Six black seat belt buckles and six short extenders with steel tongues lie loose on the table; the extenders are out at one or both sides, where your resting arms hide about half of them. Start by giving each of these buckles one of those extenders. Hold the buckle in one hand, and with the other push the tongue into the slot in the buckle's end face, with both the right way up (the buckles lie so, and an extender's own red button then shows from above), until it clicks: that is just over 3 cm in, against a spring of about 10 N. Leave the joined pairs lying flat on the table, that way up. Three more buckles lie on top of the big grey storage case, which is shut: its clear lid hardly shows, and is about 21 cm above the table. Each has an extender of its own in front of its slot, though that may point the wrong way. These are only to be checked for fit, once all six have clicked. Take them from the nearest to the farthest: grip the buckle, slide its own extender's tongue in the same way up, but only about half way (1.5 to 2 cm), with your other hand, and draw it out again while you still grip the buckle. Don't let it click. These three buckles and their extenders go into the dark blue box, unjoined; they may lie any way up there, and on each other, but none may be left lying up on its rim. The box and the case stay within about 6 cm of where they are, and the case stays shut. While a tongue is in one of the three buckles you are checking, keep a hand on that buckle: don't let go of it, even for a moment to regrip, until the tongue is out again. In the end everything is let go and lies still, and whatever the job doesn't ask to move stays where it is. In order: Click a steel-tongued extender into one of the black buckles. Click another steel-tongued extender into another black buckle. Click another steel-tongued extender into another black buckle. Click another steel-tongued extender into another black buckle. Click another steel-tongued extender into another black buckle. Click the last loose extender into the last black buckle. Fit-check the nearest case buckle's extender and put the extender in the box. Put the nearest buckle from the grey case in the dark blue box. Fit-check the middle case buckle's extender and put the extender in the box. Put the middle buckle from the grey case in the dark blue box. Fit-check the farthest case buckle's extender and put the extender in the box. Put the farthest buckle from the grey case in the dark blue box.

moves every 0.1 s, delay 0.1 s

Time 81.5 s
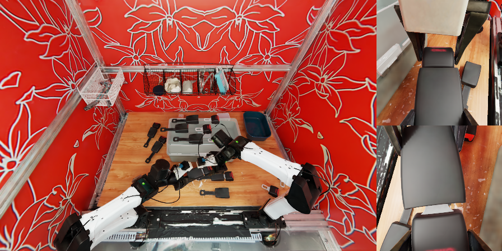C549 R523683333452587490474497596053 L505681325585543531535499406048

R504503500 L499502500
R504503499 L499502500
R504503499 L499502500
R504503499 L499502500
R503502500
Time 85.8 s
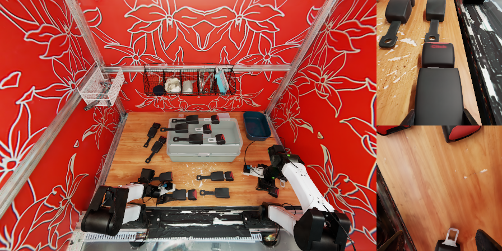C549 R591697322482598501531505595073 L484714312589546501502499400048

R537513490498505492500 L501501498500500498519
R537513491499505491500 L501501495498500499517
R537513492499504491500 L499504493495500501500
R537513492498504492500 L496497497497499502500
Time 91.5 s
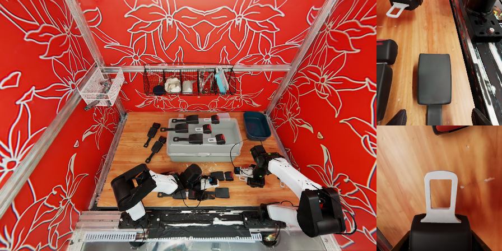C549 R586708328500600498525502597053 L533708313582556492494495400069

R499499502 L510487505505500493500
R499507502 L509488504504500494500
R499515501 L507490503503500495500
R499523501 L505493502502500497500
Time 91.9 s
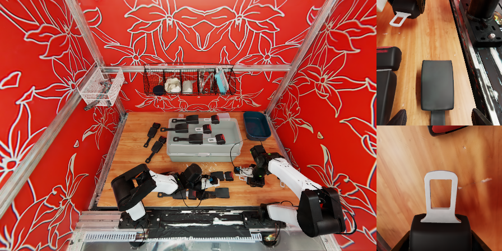C549 R586710328500600498526501597053 L535705315585553494494498400069

R499525501 L503497501
R499519504
R498512506503500501490
R498505507503500501522 L499502499
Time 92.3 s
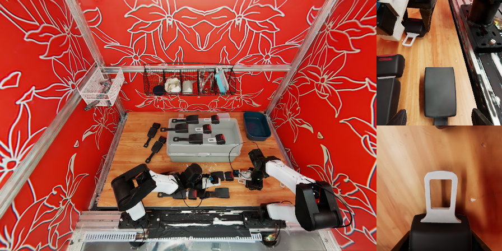C549 R586717327500600497526503597053 L536704315586551495494499400069

R498502505502500501522 L499502499
R499501502501500500520 L499502499
L499502500
L499502499
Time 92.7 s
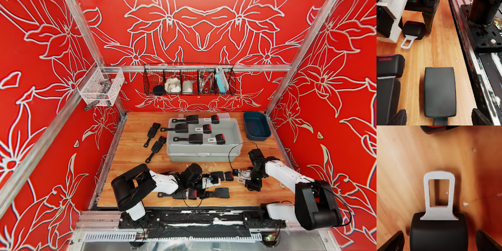C549 R586717329500600499526501596073 L536704315586551495494499400069

L499501499
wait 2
R499486505503500501500
R498471511507500501500
R499459510508500504500
R500452508507500506500
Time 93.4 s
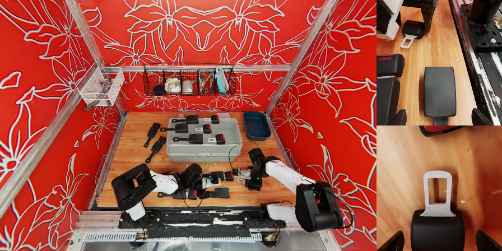C549 R586712331499600504526496596073 L536705315586551494494499400069

R503469495503499514500
R505488485500498521500
R504501483500496528500
R498505486501493532500
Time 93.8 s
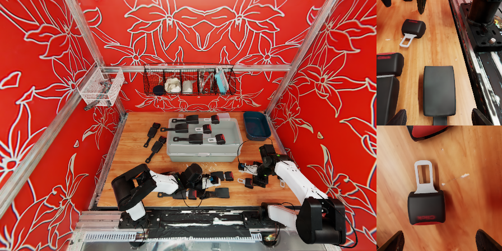C549 R590706330485598508532497595073 L536705315585552494494499400069

R494501492506491534500
R491498497509490534500
R490494498510491529500
R489492499510492523500
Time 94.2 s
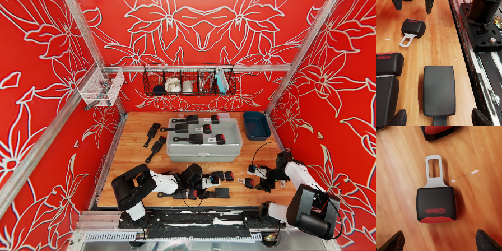C549 R592708328456589510532505595073 L536705315585552494494499400069

R489491499508493515500
R489492499505495510500
R491493498503497507500
R493494497501498505500
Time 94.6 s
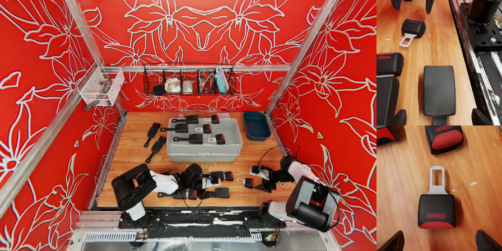C549 R590707328447584513526501597073 L536705315585552494494499400069

R494495497500499504500
R495495497500500504500
R496496497500500504500
R498497498
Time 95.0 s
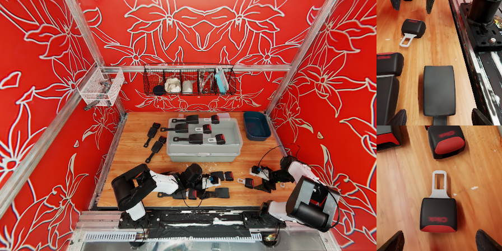C549 R589706328445582513525502597073 L536705315585552494494499400069

R499498499
hold
hold
hold
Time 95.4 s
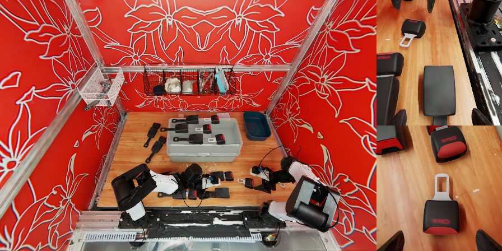C549 R589706327443581513525502597073 L536705315585552494494499400070

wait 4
L506510500
L512519499500499500500
R497510502 L517528499
R494520503500502499500 L520533500500497500500
R491529504 L519522503502497498500
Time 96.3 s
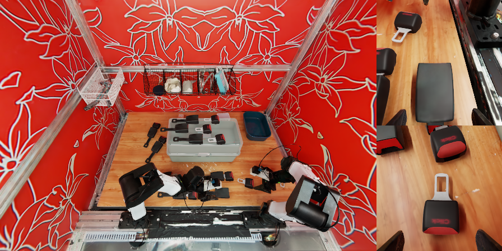C549 R588707328443581513525502597073 L538713312584555493494497400070

R490532505500503499500 L518510506503497496500
R493525508502503499500 L514500508503498495493
R496519510503503498500 L510498508502499496493
R498510509504502499500 L506501505501499497460
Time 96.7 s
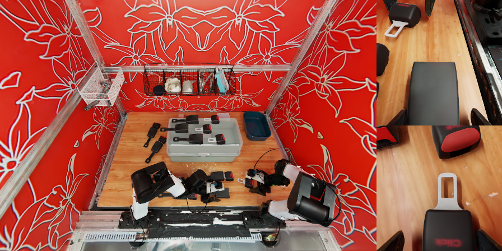C549 R585715327444582512527504596073 L542715313585552496495499400064

R499506507503502499500 L504503504500499499460
R499504504 L502505502500500500460
R498503502 L502505502500500500460
R497503501 L502505502500500500460
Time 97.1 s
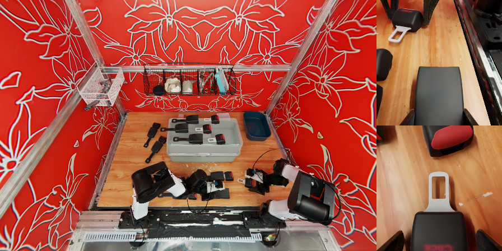C549 R586716329445582514528502596073 L543715314586551496496500400048

R497502500500500500460 L500505502
R497502500500500500460 L499505501
R499501500500500500460 L498505500
R500501500501500500460 L498505499
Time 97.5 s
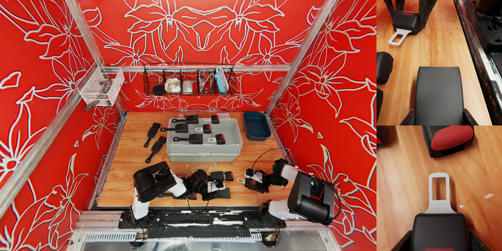C549 R585717329445582514528502596053 L544715314586550496496500400048

R500501500501500500460 L497505499
R500501500500499500460 L497505499
L501489501501500499490
L504474502502500497490
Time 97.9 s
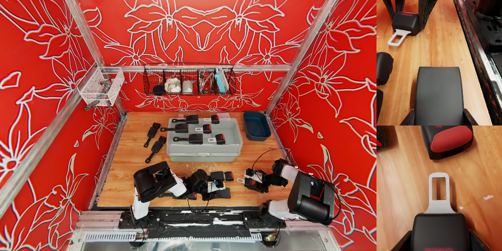C549 R585717329444581515529502596053 L544715314586550496496500400048

R504489506503500497490 L506462503503500496490
R507477512507500496490 L507449504503500495490
R505465510507499496490 L508439505504500492490
R501456507505498497490 L509433506505501490490
